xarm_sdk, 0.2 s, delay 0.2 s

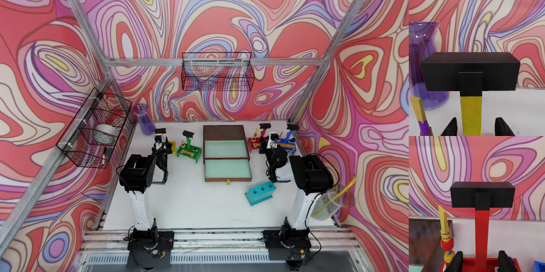R 483 -288 136, 100 5 0, 5 -100 0, 34. L 488 300 130, 99 11 3, 11 -99 1, 33. Camera -122 58 885, 64 0 -77, -1 -100 -1
right.set_servo_cartesian([482.6, -287.6, 135.5, 39.9, -89.9, 143.1])
right.set_gripper_position(312)
left.set_servo_cartesian([488.2, 300.2, 129.9, 19.4, -88.2, 166.9])
left.set_gripper_position(307)

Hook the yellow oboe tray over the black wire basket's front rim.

right.set_servo_cartesian([482.5, -287.4, 135.5, 29.1, -89.9, 153.7])
right.set_gripper_position(314)
left.set_servo_cartesian([488.2, 303.4, 122.3, 67.6, -89.5, 118.7])
left.set_gripper_position(309)
